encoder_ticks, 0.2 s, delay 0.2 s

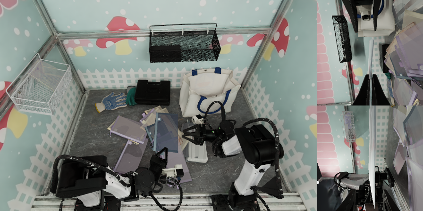R joints 9 104 26 83 -77 96, 271 -96 164, 6 100 0, -3 0 -100, 40. L joints -82 92 18 71 -55 93, 189 3 162, 90 -43 -4, -1 8 -100, 2. Camera -150 27 886, 64 0 -77, -1 -100 -1
2145,3229,2343,2991,1168,3145,40,1116,3096,2257,2860,1419,3104,2

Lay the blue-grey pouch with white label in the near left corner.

2129,3079,2399,2514,1223,2961,41,1193,3109,2245,2858,1339,3050,0
